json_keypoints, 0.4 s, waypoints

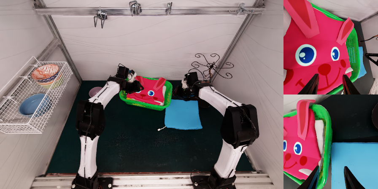R 489 -185 131, 50 29 -82, -18 -89 -42, 50. L 523 65 159, 38 -64 -67, -25 -77 59, 43. Camera -58 60 793, 64 -1 -77, -1 -100 0
{"right": {"points": [429.3, -219.8, 229.5, 495.3, -154.3, 145.9, 483.0, -216.6, 116.6]}, "left": {"points": [476.9, 141.8, 239.2, 515.2, 41.2, 177.5, 531.0, 89.7, 140.5]}}

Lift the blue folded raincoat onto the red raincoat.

{"right": {"points": [397.4, -263.2, 214.0, 463.8, -192.2, 134.4, 454.0, -258.5, 101.9]}, "left": {"points": [442.8, 100.5, 252.7, 484.7, -1.1, 193.6, 504.3, 52.1, 155.5]}}
